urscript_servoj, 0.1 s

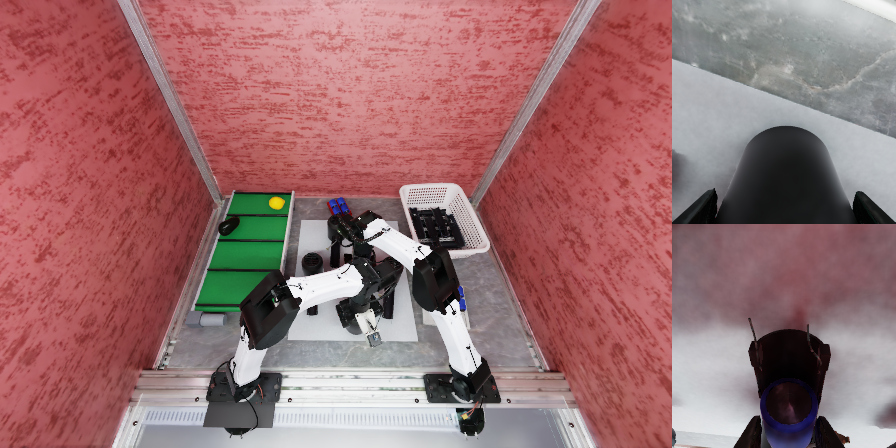R joints 38 134 118 -83 -13 37, 307 -17 66, -25 8 -96, -1 -100 -9, 27. L joints -58 114 88 -65 8 101, 172 -19 65, -12 -5 -99, -35 94 0, 74. Camera -119 57 893, 63 0 -78, 0 -100 1
servoj([0.6616, 2.3304, 2.0622, -1.4521, -0.2288, 0.6413]) # right
rq_move(179) # right
servoj([-1.0150, 1.9907, 1.5320, -1.1367, 0.1340, 1.7664]) # left
rq_move(48) # left

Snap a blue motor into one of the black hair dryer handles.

servoj([0.6619, 2.3529, 2.0613, -1.4672, -0.2314, 0.6497]) # right
rq_move(253) # right
servoj([-1.0253, 2.0120, 1.5312, -1.1478, 0.1622, 1.7660]) # left
rq_move(146) # left
